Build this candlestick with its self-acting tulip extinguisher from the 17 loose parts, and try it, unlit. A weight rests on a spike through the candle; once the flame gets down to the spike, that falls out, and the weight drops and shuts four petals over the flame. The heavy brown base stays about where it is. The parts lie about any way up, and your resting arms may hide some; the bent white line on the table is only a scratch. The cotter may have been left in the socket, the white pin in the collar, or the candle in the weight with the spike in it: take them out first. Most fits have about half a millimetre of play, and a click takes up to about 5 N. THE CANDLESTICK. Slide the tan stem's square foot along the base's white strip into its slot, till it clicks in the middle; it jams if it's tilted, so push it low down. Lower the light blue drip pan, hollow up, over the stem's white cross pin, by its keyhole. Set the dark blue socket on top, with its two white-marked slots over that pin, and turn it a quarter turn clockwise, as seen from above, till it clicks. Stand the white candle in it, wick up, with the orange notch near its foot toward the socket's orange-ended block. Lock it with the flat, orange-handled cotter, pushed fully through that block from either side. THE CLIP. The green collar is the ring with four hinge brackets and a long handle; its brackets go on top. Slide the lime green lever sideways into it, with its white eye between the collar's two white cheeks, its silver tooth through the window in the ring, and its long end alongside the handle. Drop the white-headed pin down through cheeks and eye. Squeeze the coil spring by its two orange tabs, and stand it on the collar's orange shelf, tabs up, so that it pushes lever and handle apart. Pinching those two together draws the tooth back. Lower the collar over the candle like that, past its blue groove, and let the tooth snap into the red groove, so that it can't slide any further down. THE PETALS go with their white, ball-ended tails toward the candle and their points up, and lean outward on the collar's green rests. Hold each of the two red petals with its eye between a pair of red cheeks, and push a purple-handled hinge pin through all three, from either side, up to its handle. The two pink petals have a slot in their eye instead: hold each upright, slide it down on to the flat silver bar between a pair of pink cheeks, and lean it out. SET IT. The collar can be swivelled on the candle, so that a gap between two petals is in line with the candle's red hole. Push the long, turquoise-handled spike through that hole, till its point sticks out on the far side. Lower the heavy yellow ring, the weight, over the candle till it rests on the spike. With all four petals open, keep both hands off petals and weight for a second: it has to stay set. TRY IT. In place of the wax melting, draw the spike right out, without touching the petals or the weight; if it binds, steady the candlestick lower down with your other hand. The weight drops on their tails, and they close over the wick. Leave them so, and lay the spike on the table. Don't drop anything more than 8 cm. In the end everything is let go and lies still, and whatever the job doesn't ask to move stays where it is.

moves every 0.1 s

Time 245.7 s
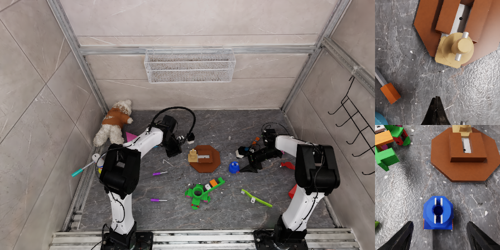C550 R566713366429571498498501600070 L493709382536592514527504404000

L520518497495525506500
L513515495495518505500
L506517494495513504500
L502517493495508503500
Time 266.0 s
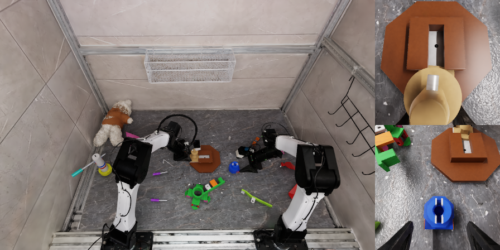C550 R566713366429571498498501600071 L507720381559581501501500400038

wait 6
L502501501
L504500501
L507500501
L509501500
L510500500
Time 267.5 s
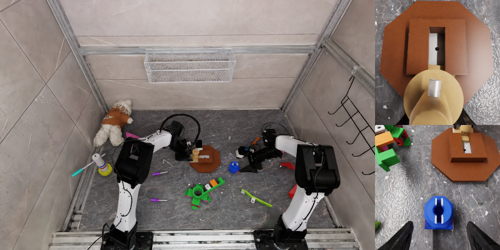C550 R566713366429571498498501600071 L508720381556583501502500400038

L517500501
L517500501501501497500
L517500501502501497482
L500500500500500500482
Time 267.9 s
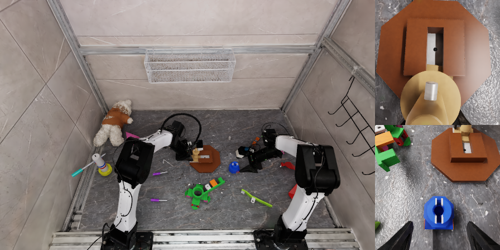C550 R566713366429571498498501600071 L509720380555584499503497400027

L500500500500500500489
L501500503
L501499503
L501499503
L501499503
L500496504505501496500
L499492505508502492500
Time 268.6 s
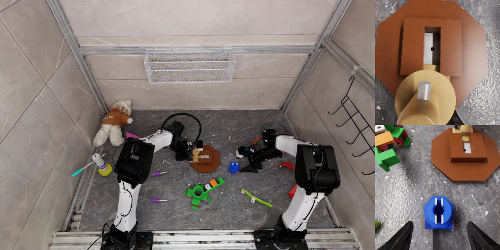C550 R566713366429571498498501600071 L509720379555583498502496400021

L498490505508502492500
L499488505507501494500
L499487506505501496490
L498486507505501496490
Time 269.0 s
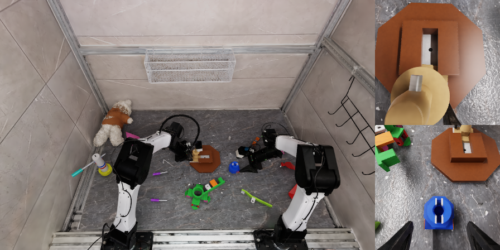C550 R566713366429571498498501600071 L509720378558582498501497400014

L498486510506501497484
L498486514507500497489
L499486515507500496500
L501485511505501495500
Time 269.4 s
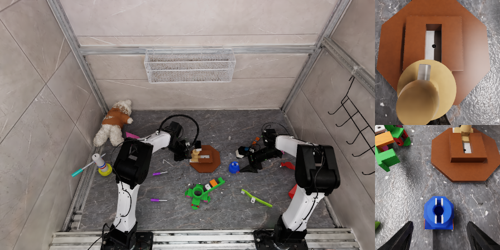C550 R566713366429571498498501600071 L507720380557582501501500400000

L502485508504501495500
L503485507504501495500
L503487505503501496500
L503487505503501496500
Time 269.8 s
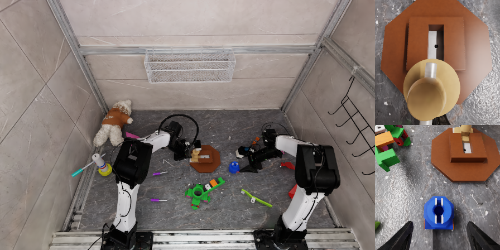C550 R566713366429571498498501600071 L507720381557582501501501400000

L503487505502501496500
L503488503502501496500
L503490501501501496500
L503493498500501497500
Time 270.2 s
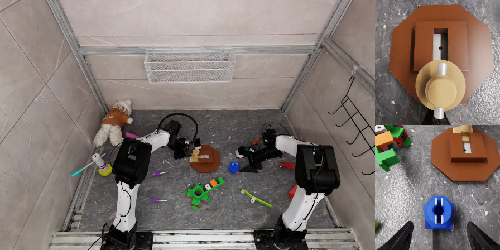C550 R566713366429571498498501600071 L507718382559581503501502400000

L502494498
L501495499
L501495499
L500496500
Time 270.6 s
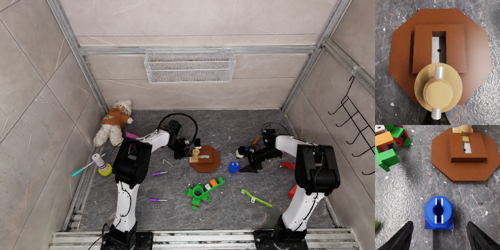C550 R566713366429571498498501600071 L508718382560580502500502400000

L500496500
L500497500
hold
hold
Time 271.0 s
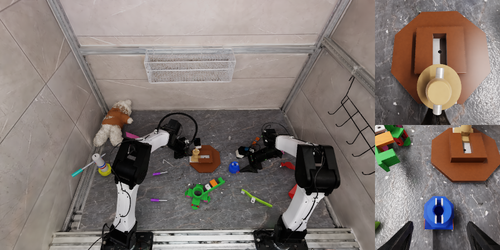C550 R566713366429571498498501600071 L508717382560580503500503400000

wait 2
L498503498
L497505498498499501500
L497508497498499502500
L496510496497499502500
L498511496497499502500
L501513496497499502500
L501513496498499502500
L500513496498499502500
L498513497498499502500
L498513497497499502500
L498513497497499502500
L498513497497499502500
L498512497497499502500
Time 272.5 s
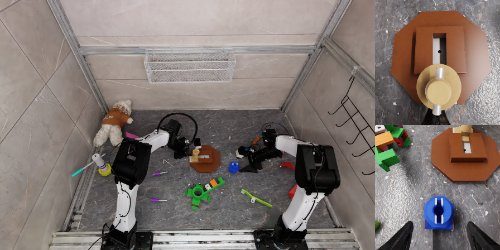C550 R566713366429571498498501600071 L508717382560580503500503400000

L498512497498499502500
L499511498498499502500
L499509499
L499506500
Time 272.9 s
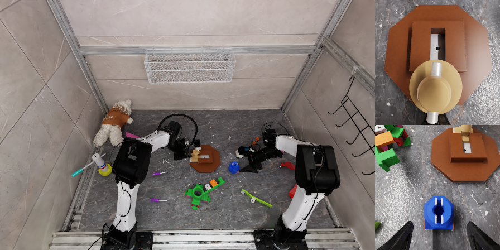C550 R566713366429571498498501600071 L507719381559581501501501400000

L500502500
hold
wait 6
L502499499
L503499498
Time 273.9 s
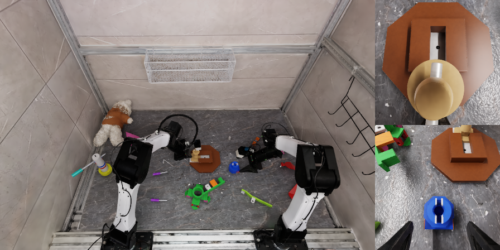C550 R566713366429571498498501600071 L508720381559581501501501400000

L504499497
L505500496
L505499497
L507498497
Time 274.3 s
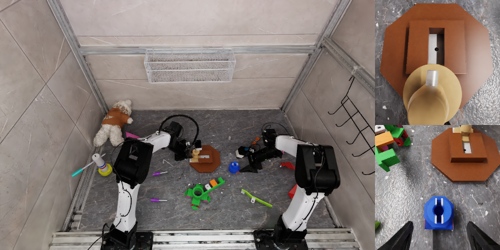C550 R566713366429571498498501600071 L508720381559581501502500400000

L510498498
L513498498
L500500500500500500500
hold
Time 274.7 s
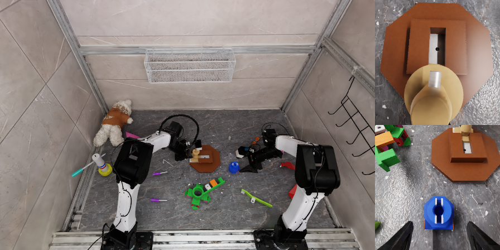C550 R566713366429571498498501600071 L508720381558581502503499400000

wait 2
L499498500
L498497501501502500500
L497494501501502500516
L497492502501502500516
L499491501501502500528
L502491501501502499517
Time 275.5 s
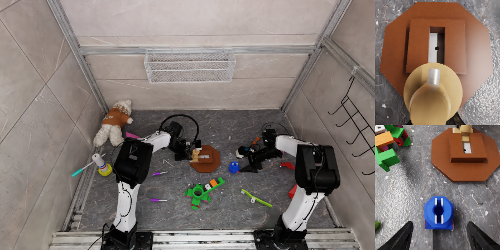C550 R566713366429571498498501600071 L508720381558581501503499400027

L506491502502502499509
L509491503
L508491503
L508491504
